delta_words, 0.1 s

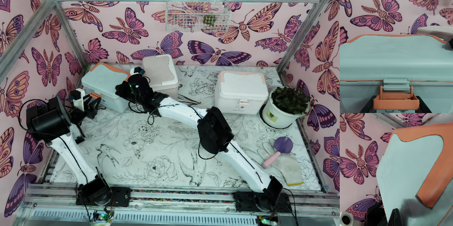R -237 675 596, -76 28 59, 49 85 22, 0. L -351 726 580, 46 3 89, 89 0 -46, 42. Camera 842, -1 83 56, 100 1 0

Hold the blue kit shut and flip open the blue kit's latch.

R right 5 down 15 near 3 tipnear 3 tipright 4 L open 25
